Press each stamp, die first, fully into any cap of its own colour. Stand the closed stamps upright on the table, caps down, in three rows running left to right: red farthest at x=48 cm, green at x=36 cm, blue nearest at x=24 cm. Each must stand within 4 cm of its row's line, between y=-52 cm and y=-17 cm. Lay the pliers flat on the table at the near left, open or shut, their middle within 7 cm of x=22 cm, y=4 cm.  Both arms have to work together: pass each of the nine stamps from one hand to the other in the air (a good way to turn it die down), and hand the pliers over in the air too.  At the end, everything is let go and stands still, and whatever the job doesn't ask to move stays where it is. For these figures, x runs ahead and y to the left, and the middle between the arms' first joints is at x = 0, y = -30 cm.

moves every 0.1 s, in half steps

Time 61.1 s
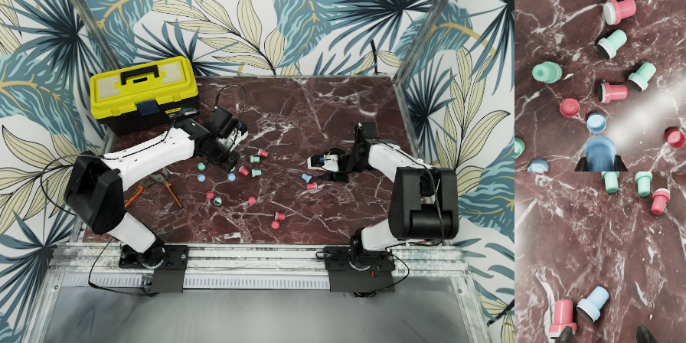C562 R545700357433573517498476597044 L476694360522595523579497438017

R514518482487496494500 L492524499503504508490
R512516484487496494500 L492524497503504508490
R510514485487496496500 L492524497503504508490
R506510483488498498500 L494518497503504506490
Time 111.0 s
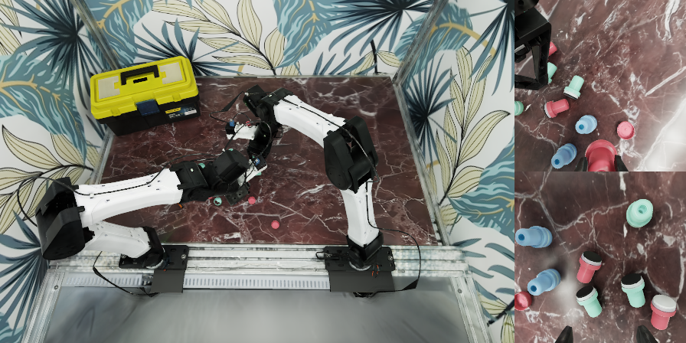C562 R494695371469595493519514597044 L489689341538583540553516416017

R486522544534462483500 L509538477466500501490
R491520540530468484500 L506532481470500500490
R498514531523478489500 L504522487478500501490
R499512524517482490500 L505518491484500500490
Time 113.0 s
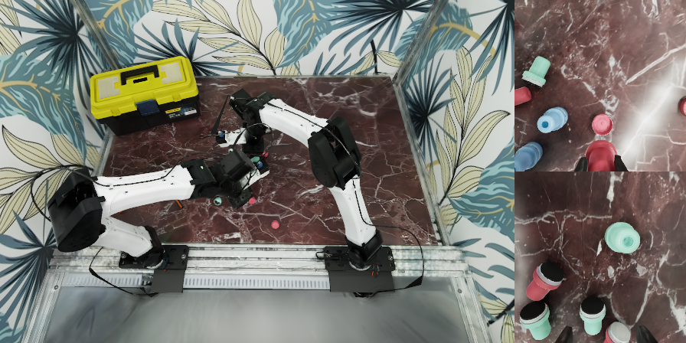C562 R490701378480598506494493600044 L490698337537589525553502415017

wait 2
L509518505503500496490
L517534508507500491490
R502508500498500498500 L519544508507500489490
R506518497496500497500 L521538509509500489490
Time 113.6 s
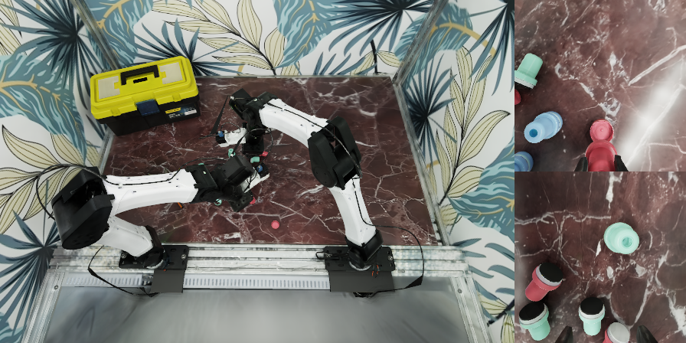C562 R490702379480598506494493600044 L491704337539589526553501416017

R508530497493500495500 L522514513509500489490
R511538494491498493500 L520498513509500489490
R511542490491498493500 L513492510505500491490
R511542490491498493500 L507494505
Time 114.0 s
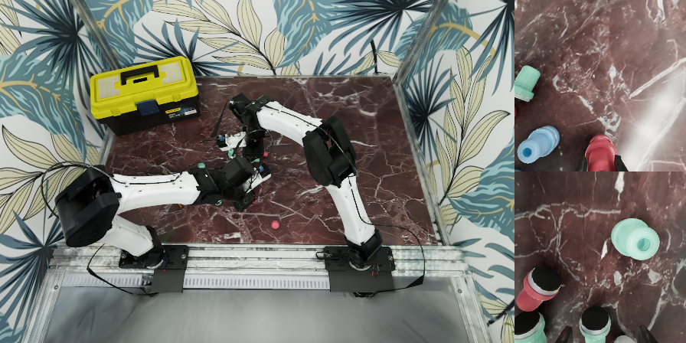C562 R491707378483599502493497600044 L493705339543586528554501416017

R509534491491500495500
R509532491491500495500
R509524491493500495500
R507518491494500497500
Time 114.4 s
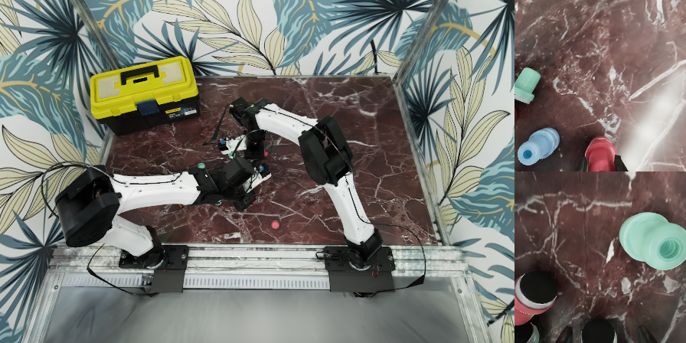C562 R491712378485599499493500600044 L493705339543586529554501416017

R505510493
R505506493
R505504493 L498510498501502504490
R503504494 L496520497497500506490
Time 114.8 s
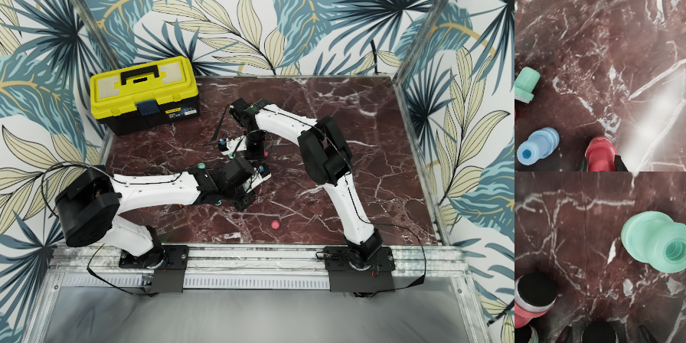C562 R491712378486599499493500600044 L493705339543586528554501416017

R505504493 L494532497495500509490
R503504494 L491540495494500513490
R505504493 L489544493494500513490
R503504494 L489542493492500513490
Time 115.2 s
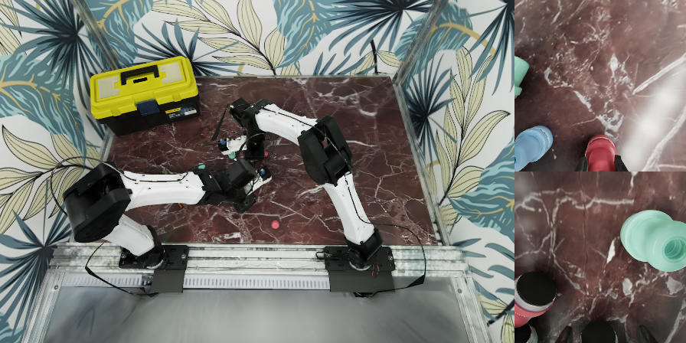C562 R492712378486599499493500600044 L492710338539588526554501416017

R501502494498500500460 L487538496494500513490
R501502494498500500460 L485538494494500513490
R501502494498500500477 L483538490492500515490
R501502494498500500477 L478536489490500515490
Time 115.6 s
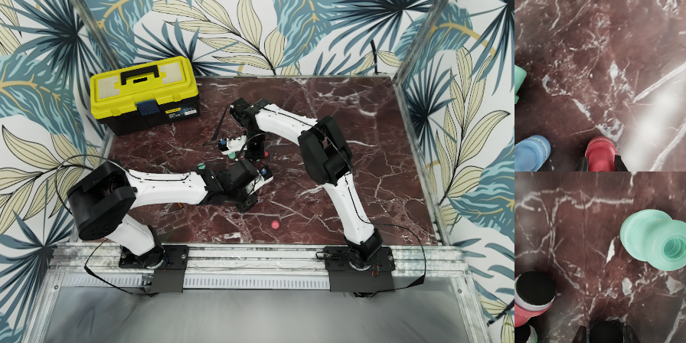C562 R492712378486599499493500600024 L494711339541587527554501416017

R498474498503500504477 L485494492499500504490
R494444503509500509490 L494450497507500493490
R495414505509500509490 L478426487500500500490
R493382507509500509490 L467404482497500508490
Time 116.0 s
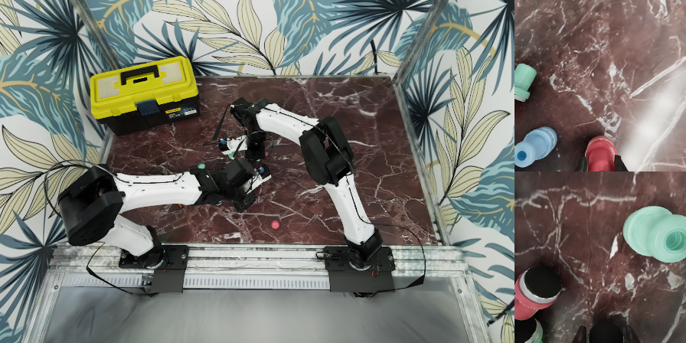C562 R492710377485599499493500600024 L493704339542586528554501416017

R491390509509500509490 L472430484493500511490
R491412509509500509490 L478464487494500513490
R500442502507500505490 L478498487494500513490
R500458502504500503490 L483504490495500511490
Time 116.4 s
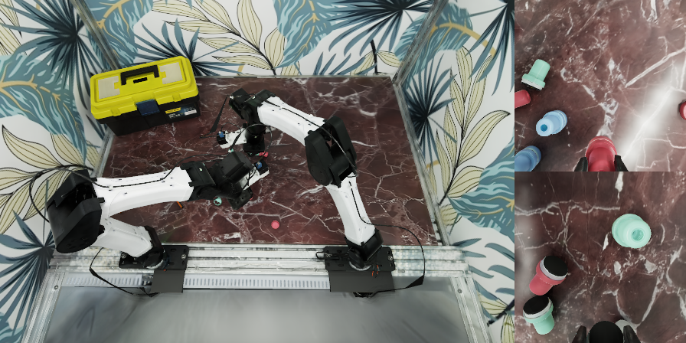C562 R492703378484599500493499600024 L490698337539588526553501416017

R497460504507500505490 L491498495
R495460507507500505490 L496494499
R495460509509500505490 L500492500
R495466509507500505490 L504490501
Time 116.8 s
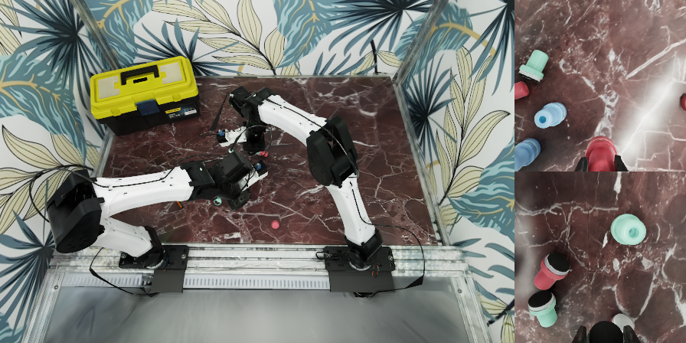C562 R491699378483598501493497600024 L489698337537590525553501415017

R497480506504500503490 L506492501
R500496502 L504496501
R500506500
R502508500
R502508500
R502508500
R500508498
R500508498
R502508500
R502508500
R502508500
R515496494496510501490
R529484492493520505490
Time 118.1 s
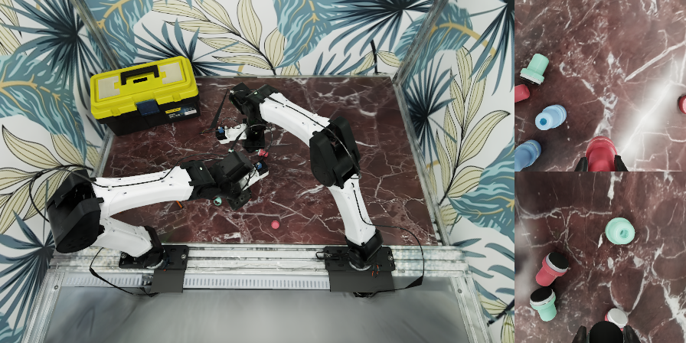C562 R492697378482598502494497600024 L490698337538589525553501415016

R545468486487532510490
R553442489486542516490
R553426489487548520490
R552426483485550520490
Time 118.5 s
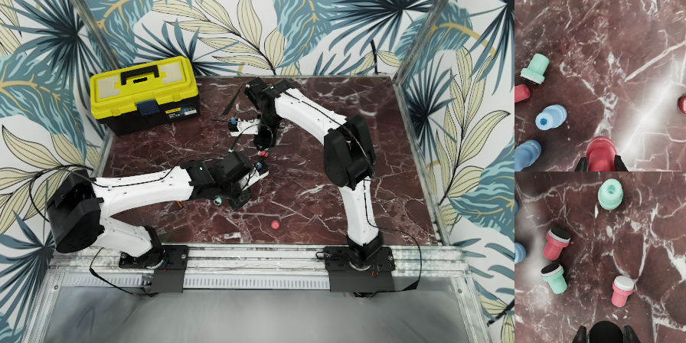C562 R501691378477597501513502599024 L490698337538589525553501415016

R551436475481550521490
R551442473478548519490
R551444473478548519490 L505488507
R551442473478550519490 L508476515500498500490
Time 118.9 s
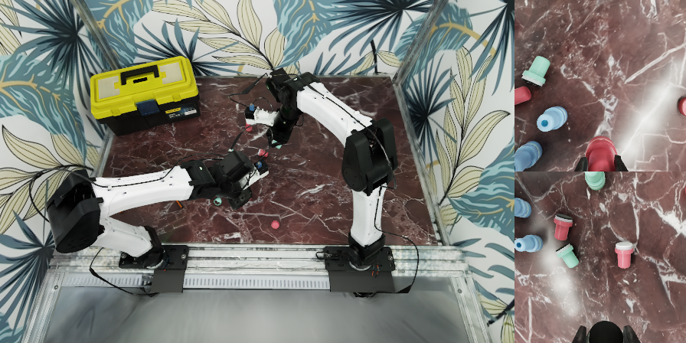C562 R511683375470595499535513593024 L491696337539589526553501415016

R551442473478550519490 L519470534500494500490
R551440473478550519490 L519478550496490503490
R549442475478548519490 L518494560495488507490
R549444473478548519490 L511500565495486507490
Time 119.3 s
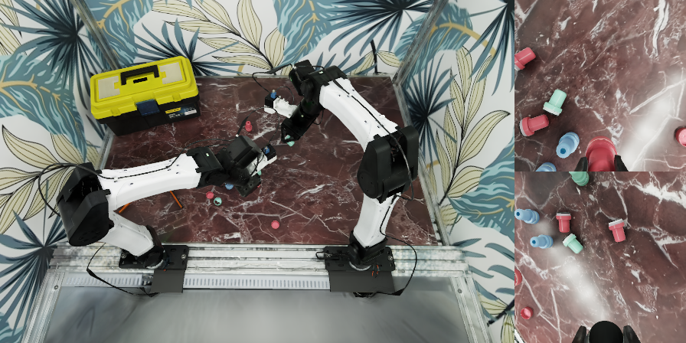C562 R521674374462593499555523580024 L497690346540587529557501418016

R551444471478548519490 L511504565495486507490
R551444471479548521490 L511502567495488507490
R551442471479548521490 L512506571495488507490
R549444471479548521490 L508510572495488505490
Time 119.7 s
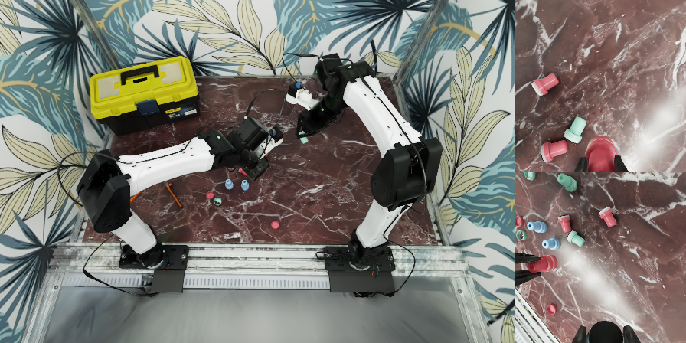C562 R531666372455589503571534562024 L502687358538587532562502422016

R539452475480540519490 L503516570493488505490
R529462476482532517490 L503518570493488505490
R511476480485520512490 L503520570493488505490
R500484486491512509490 L501522570493488505490
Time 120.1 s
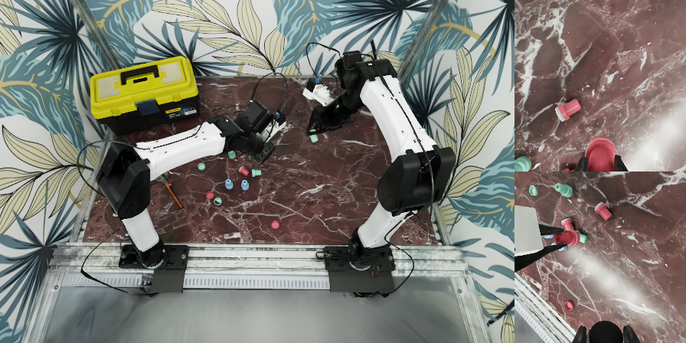C562 R537662370451587503577542548024 L505687370536586535568502426017

R493488491495506507490 L497526569493490505490
R493488493499504506490 L495528571493488505490
R493488495 L491532572493490505490
R493488495 L491534572493490505490
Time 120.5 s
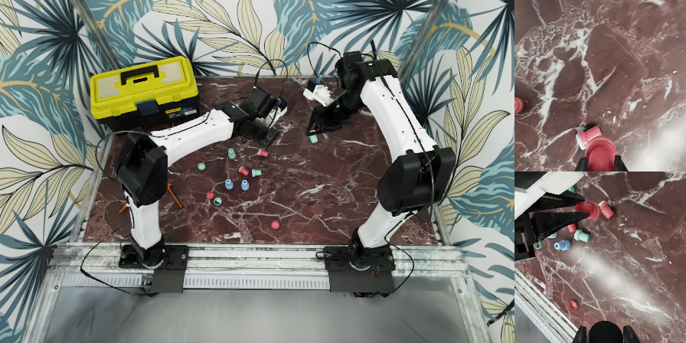C562 R537661369450586503577543546024 L507688383534586538572502431016

R494490497 L487538570493490505490
R496494497 L485540571492490503490
L481544569492490503490
L479548569492490503490
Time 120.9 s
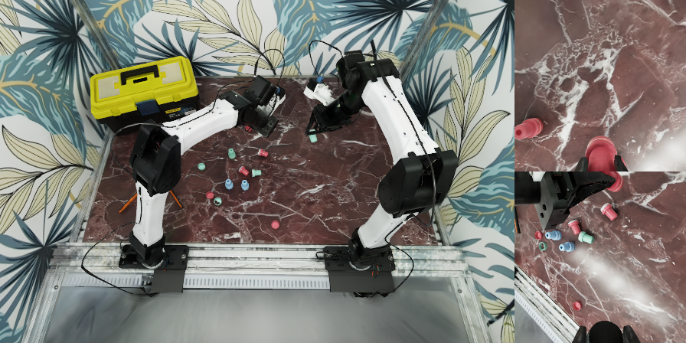C562 R536660368448586504577545545024 L506691396532585541577502436016

L477552568492490503490
L477556566493490505490
L474562562493490505490
L472566560492492503490
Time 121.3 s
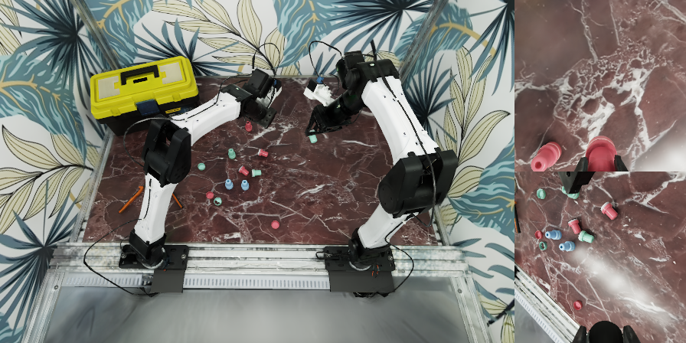C562 R536660368448586503577545545024 L505696408529585543581502441016

L475568538490494503490
L481566521492498503490
L489564506492500503490
L492566499490502503490
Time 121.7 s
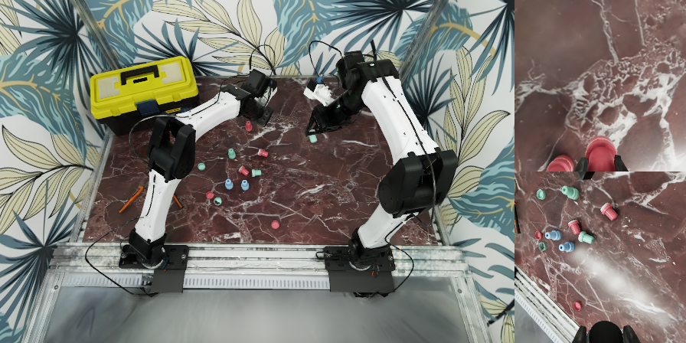C562 R536660369448586504577545545024 L502701412527586543583502444016

L489576493487502506490
L486586488483502508490
L484594484481502511490
L481596482481502511490
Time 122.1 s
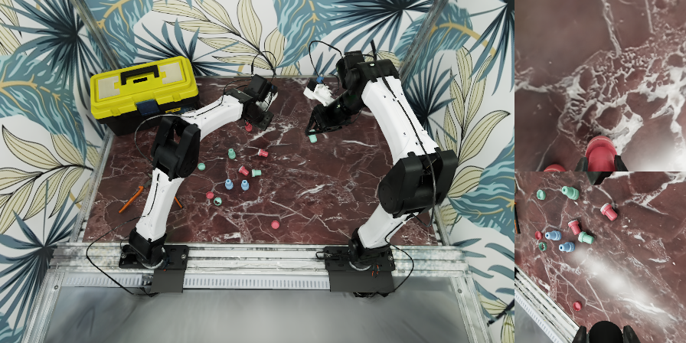C562 R536660369448586504577545545024 L502708412525588540583502444016

L484554488489502506516
L489514493496502501516
L489506493496502501514
L489502493
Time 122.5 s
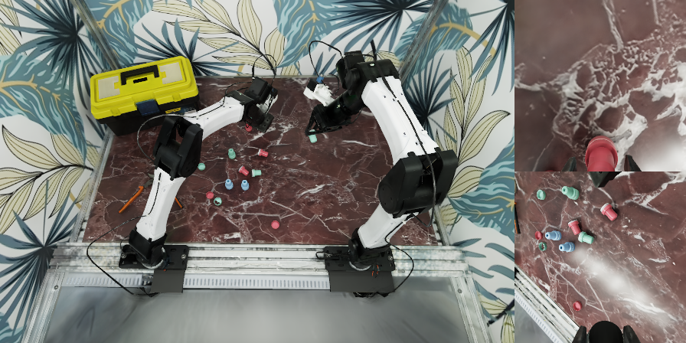C562 R536660369448586504577545545024 L502711412524589540583502444031

L491472495501502496500
L492442499505502493500
L494424501509502491500
L486408488513502494500
L476406469514502498500
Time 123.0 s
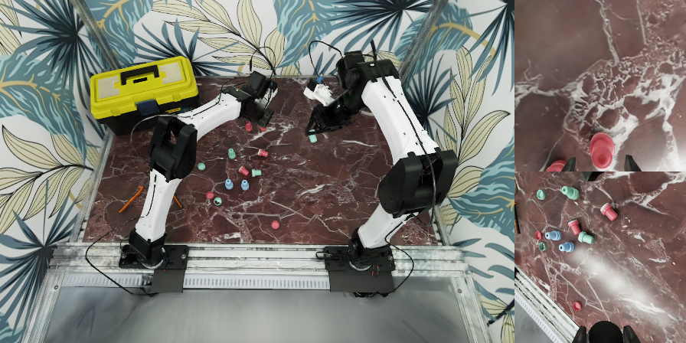C562 R536660369448586504577545545024 L502701412527586544583503444031

L475432467510502501500
L472450457515504504500
L469466448517504508500
L461476433522504511500
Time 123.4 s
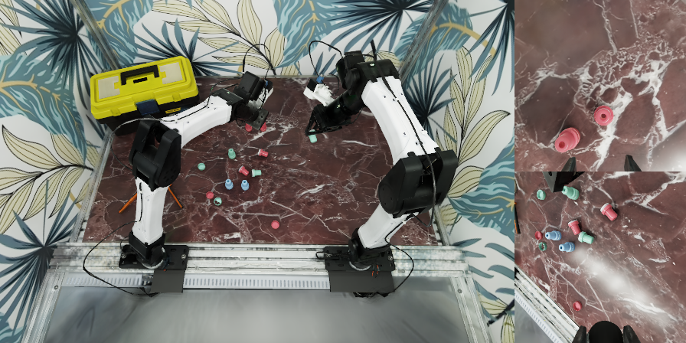C562 R536660369448586504577545545024 L497694404526583549582507444031

L463460436528504510500
L464450444533504508500
L465446448537502507500
R488502500494502501490 L463454448537500507500
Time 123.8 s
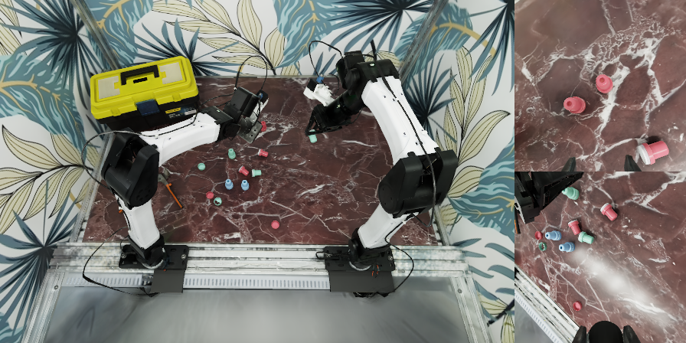C562 R536660369448586504577545545024 L492688392524577559580518443031

R475504497490502503490 L464460444538500509500
R453510496483506506490 L466462444540500511500
R433514495475508511490 L464462442540500511500
R419518499470510514490 L464460442542500513507
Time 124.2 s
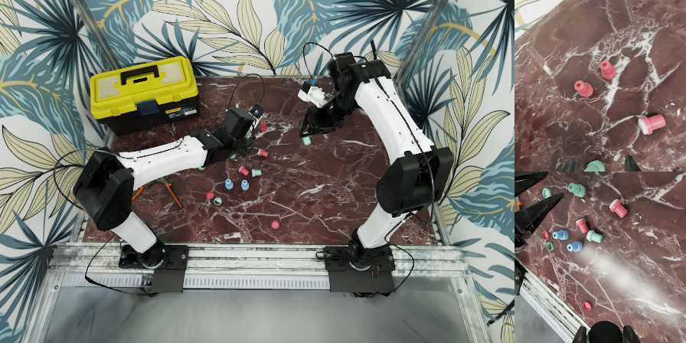C562 R531662367447585499577549540024 L488683381522567571578532446033

R415518501468512516490 L464460444544498512507
R414514504468514516490 L468460444546498512500
R412510504468514518490 L468462442546496514500
R410508504468514518490 L470462440551496515500
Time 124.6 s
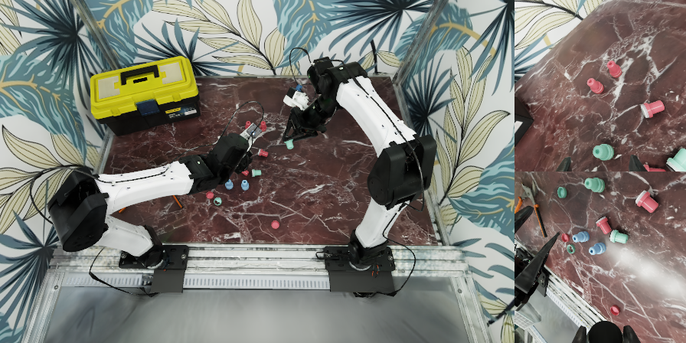C562 R519665366442581488576559527024 L485678370521552583574547451038

R410510504468514518490 L472460439552494515500
R409510502468514518490 L476460443554494515500
R409510502468514518490 L479458446556492515500
R407508502468514518490 L485458452556492515500
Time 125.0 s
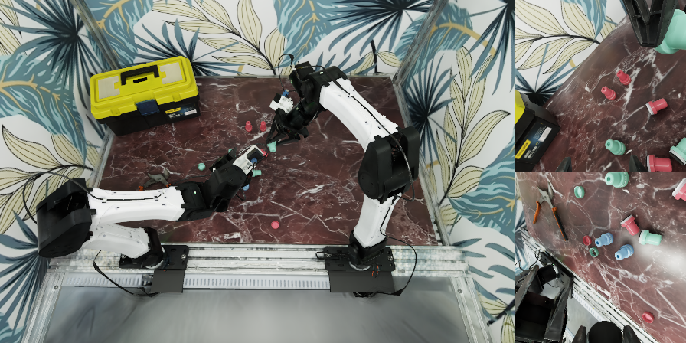C562 R507668365436574480573567513024 L484674358522531592567564463038

R412508504470514518490 L488458457554490513500
R432504505478510515490 L489462475543490506500
R440500506480510515490 L492468485537490507500
R444498505482508513490 L494474489531490506500
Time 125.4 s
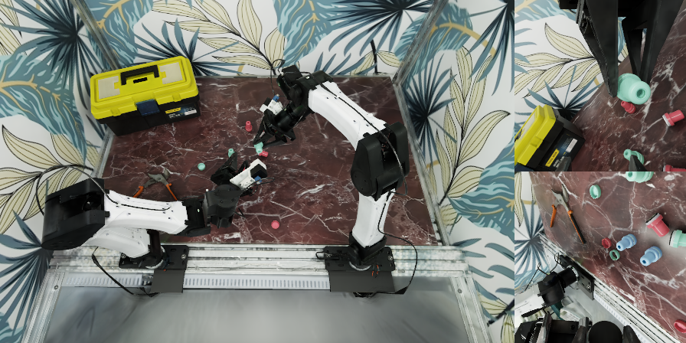C562 R499669365431568477570572501024 L486669353520512597564573478038

R444500504482506513490 L498480486529494506500
R448502503483504510490 L498484488525496507500
R458500506487504510490 L493486491521496503500
R467492507491502507490 L492486499514496502500
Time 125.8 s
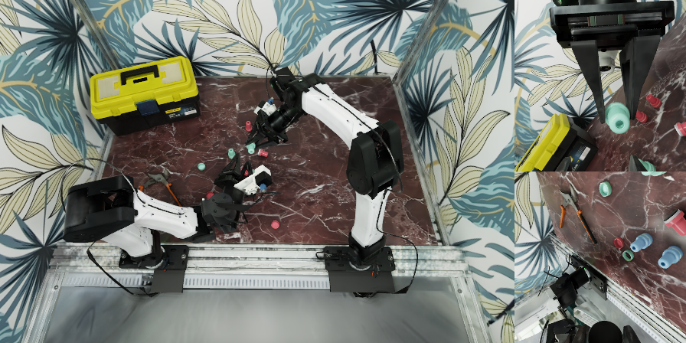C562 R494669365428564474568573494024 L487667352518501598563577488038

R471488506493500507490 L492490503510498501500
R472486504493500507490 L495496507506500503500
R474488500493500505490 L497502510505500505500
R478490499493500505490 L498506512505500507500
